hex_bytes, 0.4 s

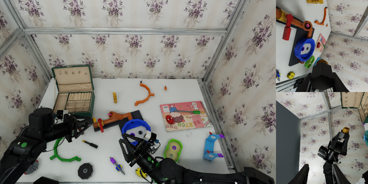R -44 577 257, -74 -24 63, -36 93 -6, 41. L -214 624 354, 68 45 58, 25 -88 41, 34. Camera 867, 1 76 65, 100 -2 0

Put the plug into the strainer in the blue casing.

8008008007F98067FA8A196A77D96A96D7CA637FFF
